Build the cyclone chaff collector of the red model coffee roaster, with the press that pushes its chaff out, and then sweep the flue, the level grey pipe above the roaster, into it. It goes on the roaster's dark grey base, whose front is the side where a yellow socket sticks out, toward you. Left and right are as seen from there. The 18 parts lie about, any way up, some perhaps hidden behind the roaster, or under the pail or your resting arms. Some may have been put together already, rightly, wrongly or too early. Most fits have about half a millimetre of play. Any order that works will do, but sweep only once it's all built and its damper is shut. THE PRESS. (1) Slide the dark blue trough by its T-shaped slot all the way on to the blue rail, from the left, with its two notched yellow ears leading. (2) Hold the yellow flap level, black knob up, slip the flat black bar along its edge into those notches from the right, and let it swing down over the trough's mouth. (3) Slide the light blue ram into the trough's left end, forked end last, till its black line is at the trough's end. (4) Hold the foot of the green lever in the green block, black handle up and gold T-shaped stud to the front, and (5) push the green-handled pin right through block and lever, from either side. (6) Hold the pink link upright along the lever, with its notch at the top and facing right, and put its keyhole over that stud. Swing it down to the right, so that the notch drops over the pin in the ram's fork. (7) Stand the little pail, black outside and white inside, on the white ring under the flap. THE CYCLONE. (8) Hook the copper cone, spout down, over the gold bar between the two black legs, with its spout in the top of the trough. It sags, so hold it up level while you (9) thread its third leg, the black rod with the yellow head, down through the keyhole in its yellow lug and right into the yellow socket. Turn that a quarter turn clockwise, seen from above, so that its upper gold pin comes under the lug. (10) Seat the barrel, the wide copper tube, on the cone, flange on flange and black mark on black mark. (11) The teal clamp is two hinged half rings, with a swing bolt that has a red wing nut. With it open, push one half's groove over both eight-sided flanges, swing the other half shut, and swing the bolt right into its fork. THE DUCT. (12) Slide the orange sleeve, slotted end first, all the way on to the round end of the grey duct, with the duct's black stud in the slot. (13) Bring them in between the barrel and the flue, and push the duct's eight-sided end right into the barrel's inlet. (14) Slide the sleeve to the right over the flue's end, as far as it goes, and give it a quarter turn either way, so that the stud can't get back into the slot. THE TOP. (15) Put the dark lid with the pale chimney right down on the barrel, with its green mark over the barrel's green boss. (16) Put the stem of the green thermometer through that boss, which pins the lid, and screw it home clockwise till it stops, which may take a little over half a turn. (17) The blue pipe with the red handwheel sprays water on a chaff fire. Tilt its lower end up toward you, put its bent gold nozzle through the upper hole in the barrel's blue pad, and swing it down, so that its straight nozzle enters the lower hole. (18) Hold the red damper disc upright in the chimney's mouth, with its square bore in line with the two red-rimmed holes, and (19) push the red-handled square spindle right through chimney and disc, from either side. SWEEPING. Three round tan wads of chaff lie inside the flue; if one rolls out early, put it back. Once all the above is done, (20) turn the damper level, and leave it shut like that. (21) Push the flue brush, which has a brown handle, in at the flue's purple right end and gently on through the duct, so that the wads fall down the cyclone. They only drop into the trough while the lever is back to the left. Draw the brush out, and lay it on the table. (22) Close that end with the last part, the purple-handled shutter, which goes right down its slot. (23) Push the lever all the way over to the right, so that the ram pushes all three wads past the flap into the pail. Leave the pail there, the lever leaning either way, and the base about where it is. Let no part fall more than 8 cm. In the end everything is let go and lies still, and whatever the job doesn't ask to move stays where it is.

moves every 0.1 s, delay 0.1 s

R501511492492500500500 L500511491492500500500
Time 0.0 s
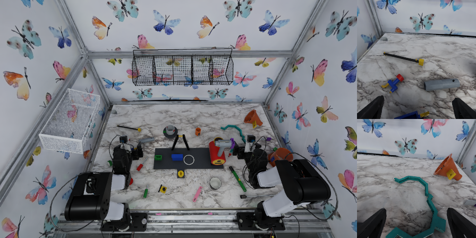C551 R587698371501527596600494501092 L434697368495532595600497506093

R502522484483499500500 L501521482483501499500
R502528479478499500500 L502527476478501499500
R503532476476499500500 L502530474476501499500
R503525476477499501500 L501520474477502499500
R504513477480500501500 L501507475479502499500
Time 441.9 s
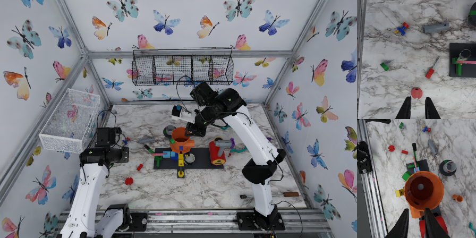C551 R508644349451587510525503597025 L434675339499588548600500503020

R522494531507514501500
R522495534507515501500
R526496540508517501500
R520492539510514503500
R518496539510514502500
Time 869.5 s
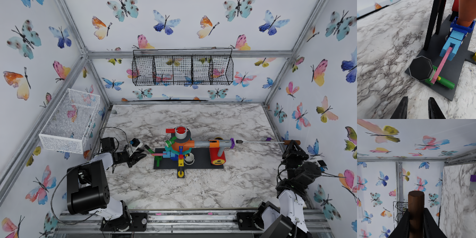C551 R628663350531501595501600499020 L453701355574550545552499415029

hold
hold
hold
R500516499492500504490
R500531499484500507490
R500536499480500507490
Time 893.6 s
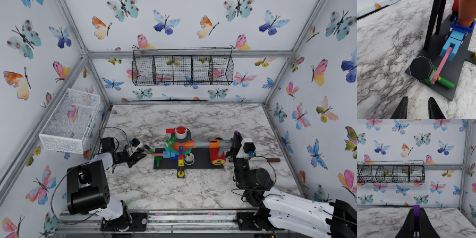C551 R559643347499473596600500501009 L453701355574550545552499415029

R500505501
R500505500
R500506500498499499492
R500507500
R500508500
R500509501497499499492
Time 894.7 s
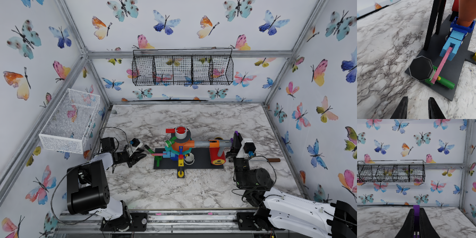C551 R559644347499474597600500502009 L453701355574550545552499415029

R500506500
R500505501
R499503501
hold
hold
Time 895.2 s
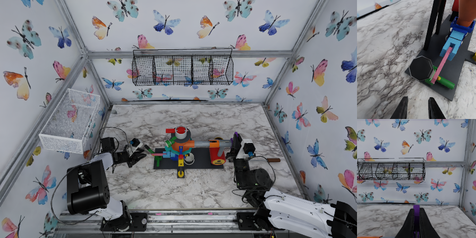C551 R559645347498475597600500502009 L453701355574550545552499415029

hold
hold
hold
hold
hold
hold
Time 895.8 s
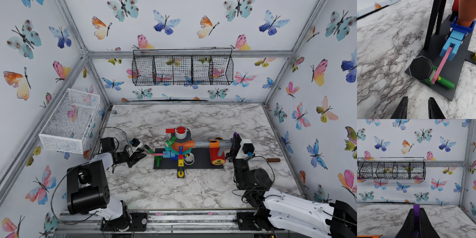C551 R559646347498476597600500502009 L453701355574550545552499415029

hold
R501499499
R500500499
hold
R500501499
hold
R500502499
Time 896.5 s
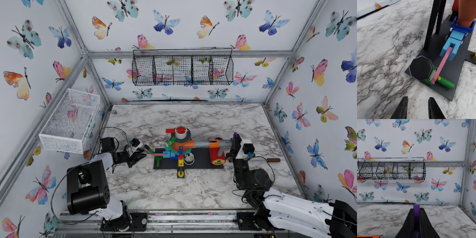C551 R559646347498475597600500502009 L453701355574550545552499415029

R499502499
hold
R500501499
R501501499500501501492
R501502499
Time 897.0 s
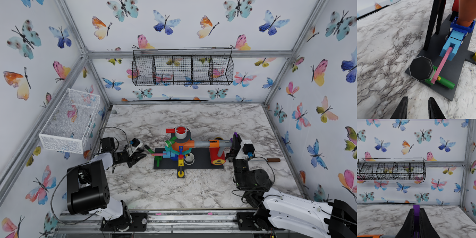C551 R559646347498475597600501502009 L453701355574550545552499415029

R501504499
R501505499
R501505499
R501505499
R500506500
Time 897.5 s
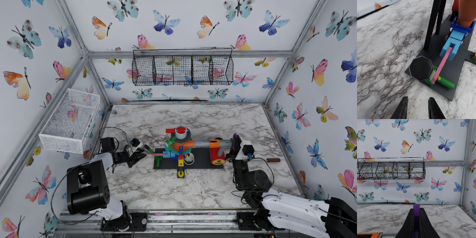C551 R559648347499474597600502502009 L453701355574550545552499415029

R500508500
R500510500
R500507500
R501504500
R501503500
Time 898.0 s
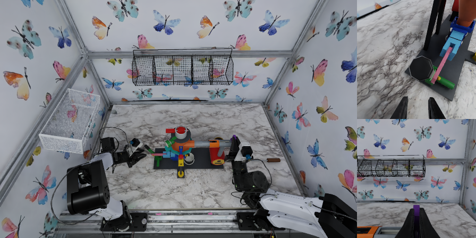C551 R559651347498475597600500502009 L453701355574550545552499415029

R501502499
R501503499
R500504500500500500492
R500505500
R500503500
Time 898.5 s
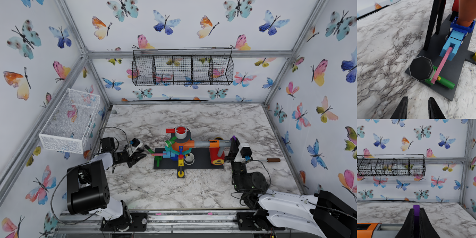C551 R559653347499475597600500502009 L453701355574550545552499415029

hold
hold
hold
hold
hold
hold
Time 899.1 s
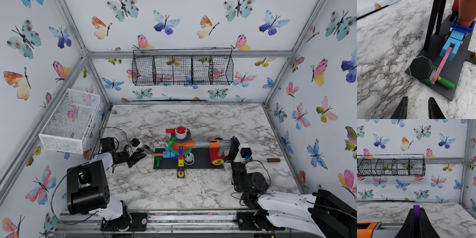C551 R559653347499475597600501502009 L453701355574550545552499415029

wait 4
R500501500499500499514
R500501500500500499514
R500501500500500499512
hold
R499497501
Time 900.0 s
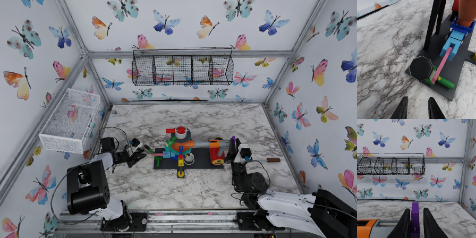C551 R559654347499476597600499501022 L453701355574550545552499415029

R499497501
R499497501
R498497500
R498497500
R498497500
R499497501
R499497500
R499497500
R499497500
R500497500
R500497500
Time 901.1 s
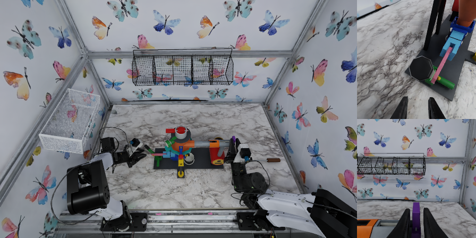C551 R559654347498475597600499502022 L453701355574550545552499415029

R500498500
hold
hold
hold
R501501497497501499500 L500500501500500500471
R502502494495503496500 L500500501500500500471
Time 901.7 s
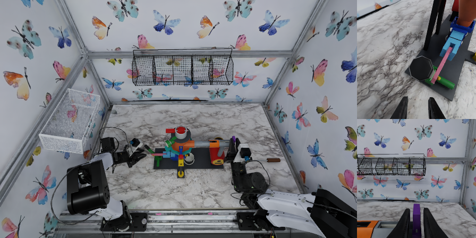C551 R559653347498475597600500502022 L453701355574550545552499415020

R503497490495503497500 L500500501500500500490
R503497489496503496500 L501500502
R502497490496503495500 L501500502
R500498490496503494500 L501500502
R499501494495502494500 L501500503
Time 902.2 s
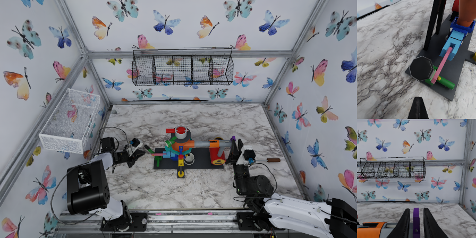C551 R559648342497475597600501503022 L453701355574550545552499415000

R500504498494502494500 L501500503
R503506502494502494500 L500501503
R503507502494502495500 L501501502
R503508502494502495500 L501501502
R502507502494502496500 L501501502
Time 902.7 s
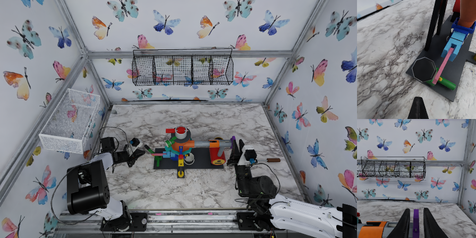C551 R559646341497478597600498503022 L453701356574550545553499415000

R502508503493502496500 L501501502
R502509503493502496500 L501501502
R504511503491502495500 L500500503
R505512503490502494500 L500500503
R507511503490502494500 L499499503
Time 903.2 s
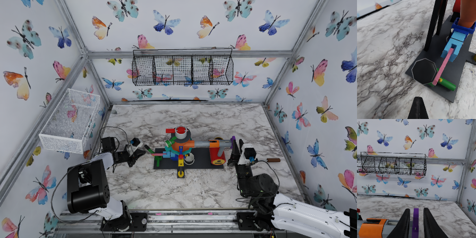C551 R559646341496482598600495504022 L454701356574550545553499415000

R506511503490502494500 L499499503
R506514503488502493500 L499499503
R506515503486501492500 L500499502
R509515502484501492500 L500500501
R510516500483500492500 L500500501
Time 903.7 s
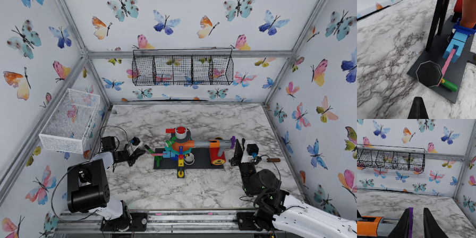C551 R562645341496492600600493503022 L454701357574550545553499415000

R511518499480499491500
R513520497477499491500 L500500502
R516518495474498494500
R517517493472497496500
R518516491470497499500 L500499501499500500500
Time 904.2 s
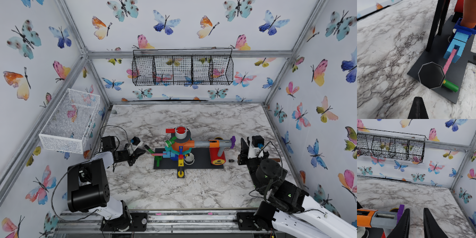C551 R567643341495511599599490506022 L454701357574550545553499415000

R516518490468496502500
R515521490467496503500 L501500501
R515522490468496505500
R515526491469496505500 L501502499
R516528493471496505500
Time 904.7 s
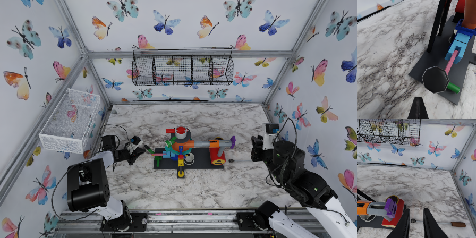C551 R576640341494539592600498507022 L454700358574550545553499415000

R517534494472497504500
R518537495474497502500 L500500500
R518540496476496500500 L500499501
R520541497478497499500
R514533497483496499500
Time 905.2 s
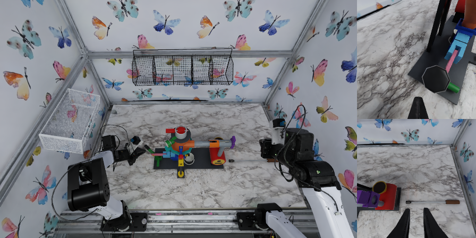C551 R589651342497567574600504501022 L454700358574551545553499415000

R513534497484497498500
R514536497485497497500 L501500500
R517539498484499497500
R513534496486499498500
R509532495487498498500 L500500501
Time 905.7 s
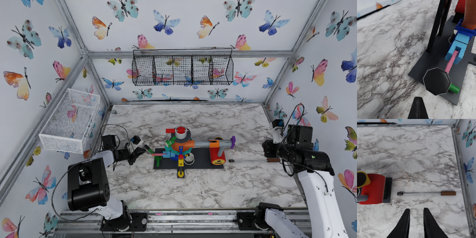C551 R595661344499578563600502500022 L454700358574551545553498415000

R507529493488498499500
R507529493489499499500
R507528493489500499500
R505526492490500500500
R506522493491500500500
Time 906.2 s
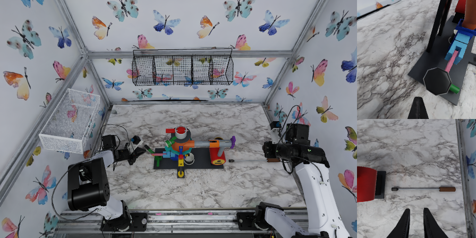C551 R598667344499582557600500501022 L454701358574551545553498415000

R506521493491500500500
R505521493491500500500
R503522493491500500500
R503520492492500500500
R502517492493500500500
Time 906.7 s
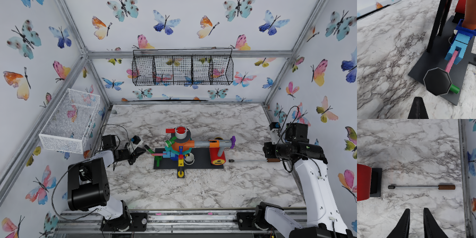C551 R599670344499585552600500501022 L454700358574551545553498415000

R502514492494500500500
R501513492495500500500
R501513492495500500500
R501513492495501501500
R501510494496501500500
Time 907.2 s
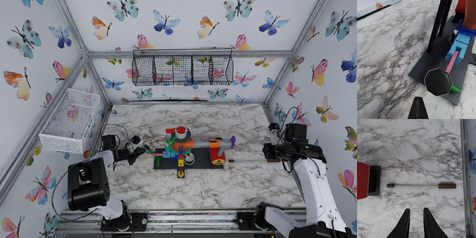C551 R600673343499587550600500502022 L454700358574551545553498415000

R501506496497500500500
R500504497
R500503497
R500502498
R500501498
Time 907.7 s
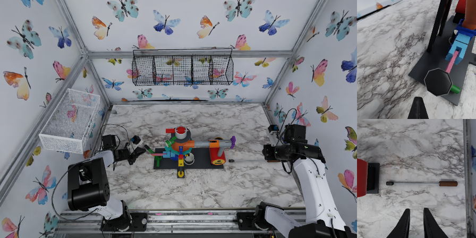C551 R600674342499588548600500502022 L454700358574551545553498415000

R501501499
hold
hold
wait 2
L503499501
L505497501
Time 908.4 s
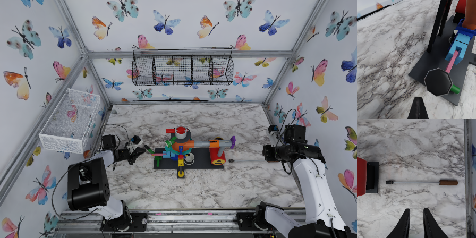C551 R600675342499588548600500502022 L454700358574551545553498415000

L505497500
L505496500
L506495500
L506495500
L506493499
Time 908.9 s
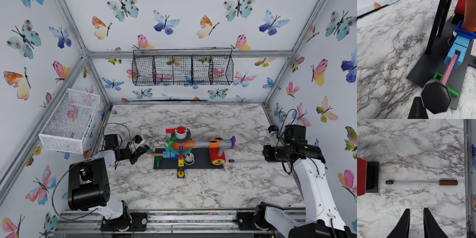C551 R600675342499588548600500502022 L457700359574551543552497415000

L506493499
L505493498
L506494497
L506494496
L505494495
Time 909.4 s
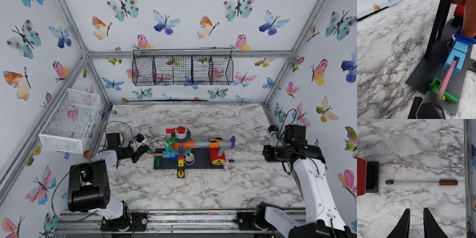C551 R600675342499588548600500502022 L459699360574551544552498415000

L506495495
L506495494
L506496494
L506496494
L507496495
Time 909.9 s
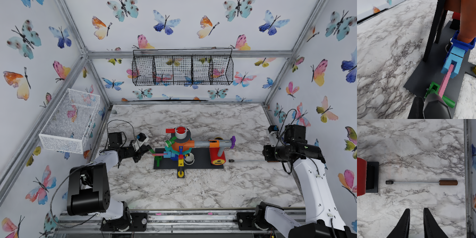C551 R600675342499588548600500502022 L461697360574551544552498415000

L507497495
L507496495
L506496495
L505497495
L506497495
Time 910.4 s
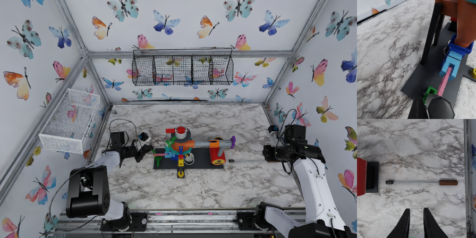C551 R600675342499588548600500502022 L464695359574551544552498415000

L507498496
L507498496
L506497496
L506497496
L505498496
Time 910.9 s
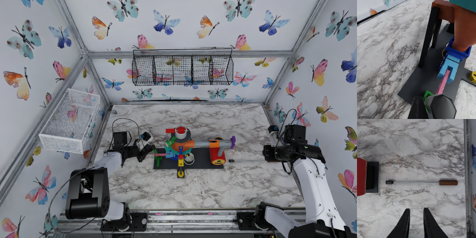C551 R600675342499588548600500502022 L467695359574551543552497415000

L506498496
L507499496
L506499496
L507499496
L506498496
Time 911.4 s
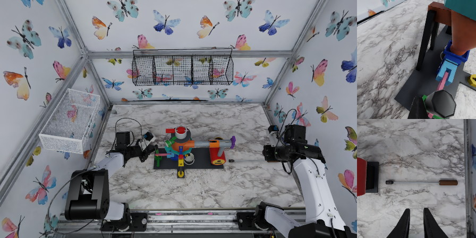C551 R600675342499588548600500502022 L470695359574552543552497415000

L506498496
L506498497
L507499497502500499500
L506499497
L506500497
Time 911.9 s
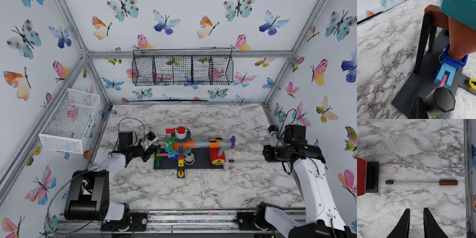C551 R600675342499588548600500502022 L473694359574551543551497414000

L506500497
L506501497
L506501497
L507501498
L505502497
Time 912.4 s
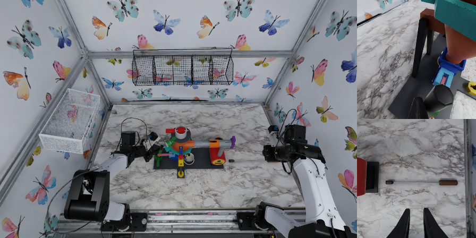C551 R600675342499588548600500502022 L476694359575551543551498414000

L505502498
L505503498
L505502498
L504503497
L503504497
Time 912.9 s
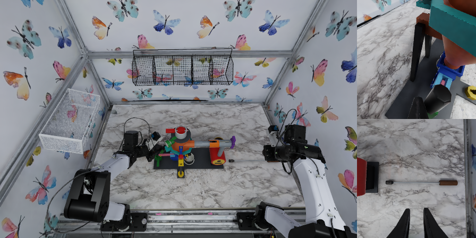C551 R600675342499588548600500502022 L479694359575550543551498414000

L503505497
L503506497
L503507497
L503507497
L503507498
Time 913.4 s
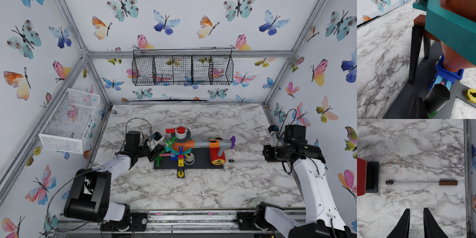C551 R600675342499588548600500502022 L480694359575550544551499414000

L502507498
L501507497
L499506497
L499505497
L499505497
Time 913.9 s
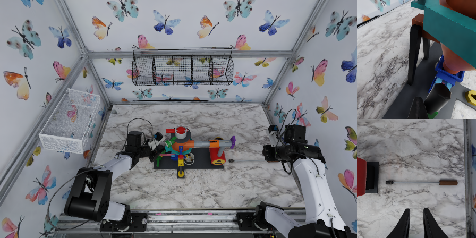C551 R600675342499588548600500502022 L481695359575550544551498414000

L499505497
L499504497
L499502498
L500501498
hold
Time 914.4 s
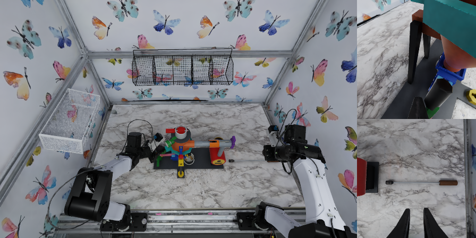C551 R600675342499588548600500502022 L481696359574550545552499415000

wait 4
L501500499
L502500500500500500500
L503501500
L504501500
L504502498
L505503497
L504503497
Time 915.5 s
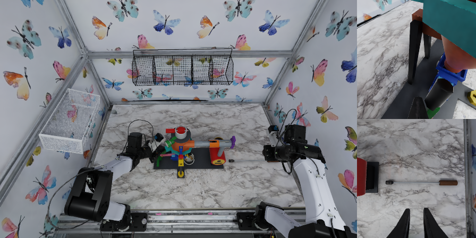C551 R600675342499588548600500502022 L481696359573550546553500415000

L504503496
L504502496
L504502496498502499500
L504502496498502499500
L504502496498502499500
L504502496498502499500
L503502496
L503502496
L503502496
L503502496
L500500500500500500500
hold
L499500500
L499500501
L498499501
L497499502
L496498502
L496498503
L495497503
L495498503
L489495504
L485492504
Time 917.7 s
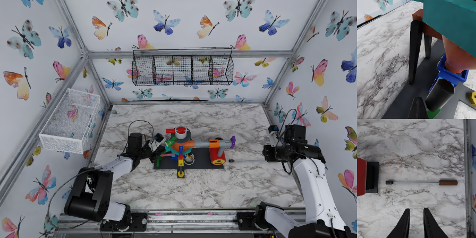C551 R600675342499588548600500502022 L481696359573550546553500415000

L482491505
L483490506
L486489507503498501500
L486487509505498502500
L485485510506497502500
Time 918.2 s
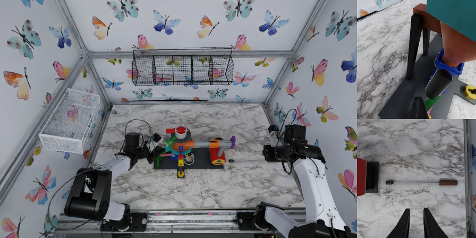C551 R600675342499588548600500502022 L479696358575551542551495414000

L483483511506497502500
L482482512506497502500
L483481513507497502500
L485481515509497502500
L486481517510496503500
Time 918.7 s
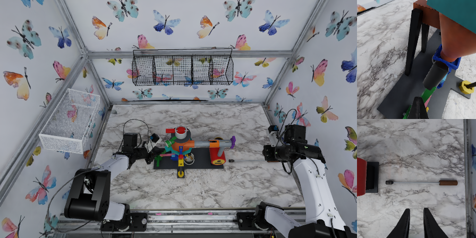C551 R600675342499588548600500502022 L477697356576552539550491414000

L487480518511496503500
L487480519511496503500
L487480519511496503500
L489483517510496503500
L493491511506497502500
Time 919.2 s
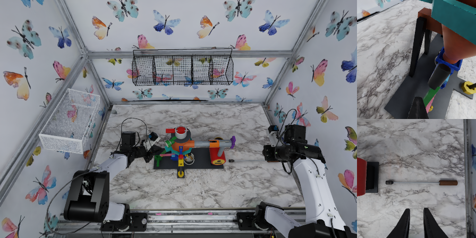C551 R600675342499588548600500502022 L475693358575551542551496414000

L495498506503498502500
L497500505502498502500
L498500504
L499499503
hold
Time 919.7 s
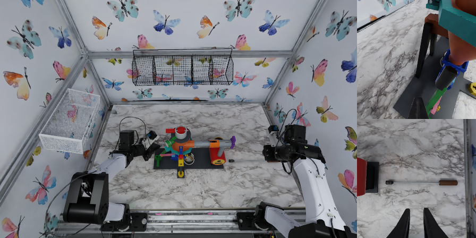C551 R600675342499588548600500502022 L474692360573551546553500415000

hold
hold
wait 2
L492505492493495502535
L484509486488489505535
L476508479483483507522
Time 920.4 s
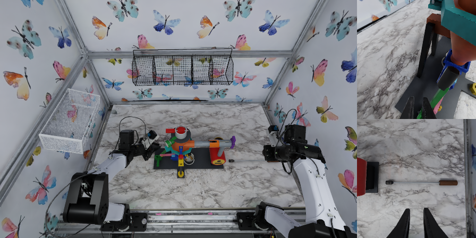C551 R600675342499588548600500502022 L473692360571552547555501416024

L470508475480479508500
L466508471478476508500
L464508470477474508500
L463504470478473508500
L463501471479473507500
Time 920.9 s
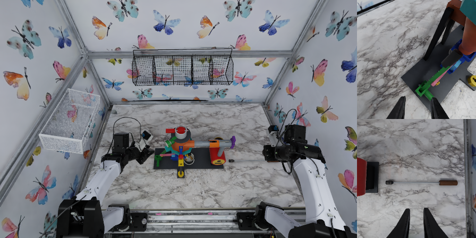C551 R600675342499588548600500502022 L461688353551566555576496435035

L462499471479472507500
L462499471479472507500
L462498471480472507500
L462496471481471507500
L463493473482471506500
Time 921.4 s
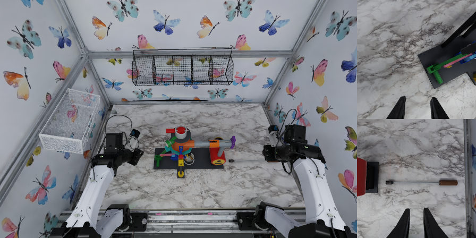C551 R600675342499588548600500502022 L450682347529577557591495460035

L464490476484471506500
L465490478485472505500
L466491479486473504500
L474497482488478503500
L482502486490484502500
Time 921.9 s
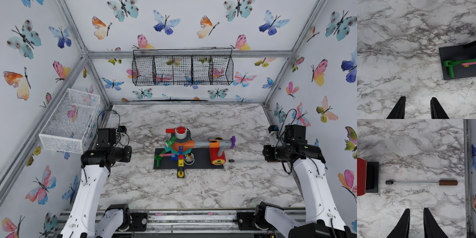C551 R600675342499588548600500502022 L437673343504584554600499493035

L490508488491490501500
L494509491492494500500
L496508493494496500500
L497507494495497500500
L497506494495497500500
